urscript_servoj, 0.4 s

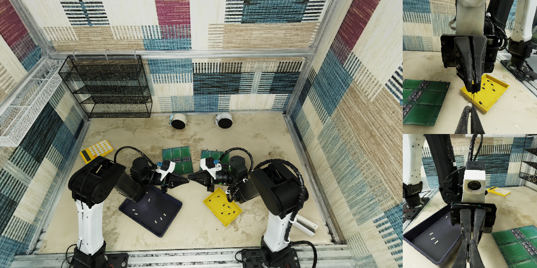R joints 24 105 30 71 -64 -2, 270 -29 138, 6 100 -3, 100 -6 -4, 3. L joints -26 120 39 77 71 0, 273 -3 101, -11 -99 -2, -99 11 7, 3. Camera -127 -61 884, 63 -1 -77, -3 -100 -1
servoj([0.4113, 1.8282, 0.5154, 1.2340, -1.1168, -0.0391]) # right
rq_move(246) # right
servoj([-0.4593, 2.0921, 0.6819, 1.3367, 1.2305, 0.0063]) # left
rq_move(247) # left

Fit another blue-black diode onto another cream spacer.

servoj([0.4176, 1.8139, 0.5267, 1.3049, -1.0874, -0.0232]) # right
rq_move(255) # right
servoj([-0.4604, 2.0868, 0.6851, 1.4023, 1.2023, 0.0009]) # left
rq_move(255) # left
